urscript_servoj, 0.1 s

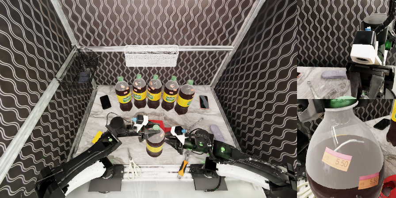R joints 64 37 32 -13 -6 3, 113 -40 253, 32 90 -31, 93 -36 -9, 21. L joints -44 49 33 23 43 -4, 135 13 332, 4 -100 6, -100 -4 2, 31. Camera -124 57 884, 62 -1 -78, -1 -100 0
servoj([1.1221, 0.6422, 0.5662, -0.2352, -0.1102, 0.0470]) # right
rq_move(198) # right
servoj([-0.7716, 0.8633, 0.5686, 0.3933, 0.7544, -0.0774]) # left
rq_move(170) # left

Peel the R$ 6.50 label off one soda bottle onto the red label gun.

servoj([1.1263, 0.6422, 0.5662, -0.2351, -0.1033, 0.0470]) # right
rq_move(214) # right
rq_move(183) # left
